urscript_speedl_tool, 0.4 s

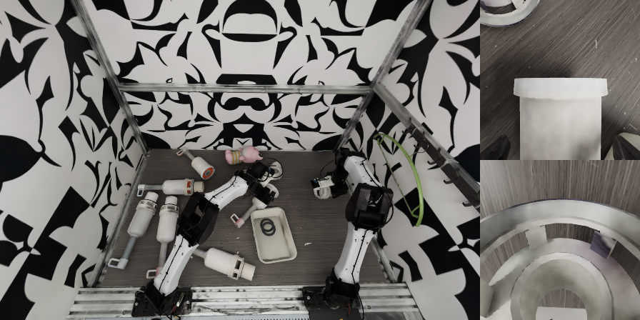R 476 826 524, 11 99 -2, -5 2 100, 51. L 147 840 507, 49 85 22, 68 -21 -70, 87. Camera 900, 3 76 65, 100 -4 0

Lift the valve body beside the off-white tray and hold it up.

speedl(in_tool([0.110, -0.040, -0.012, 0.02, 0.03, 0.13]), a=5) # right
rq_move(143) # right
speedl(in_tool([-0.005, -0.001, 0.026, 0.00, 0.00, 0.00]), a=5) # left
rq_move(1) # left
